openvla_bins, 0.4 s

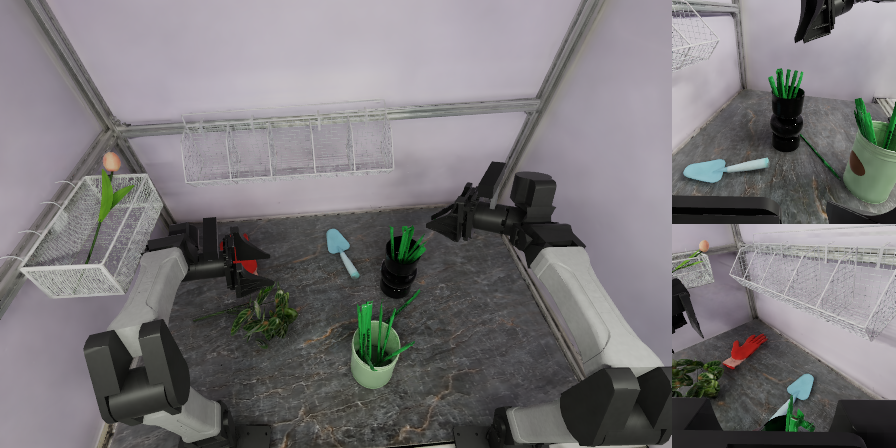R 220 -3 723, -81 -22 54, 56 -57 61, 28. L -162 107 754, 95 -9 29, 27 71 -65, 74. Camera 858, -2 -66 -75

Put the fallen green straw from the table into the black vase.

146 151 132 78 149 146 96 128 128 128 128 128 128 254
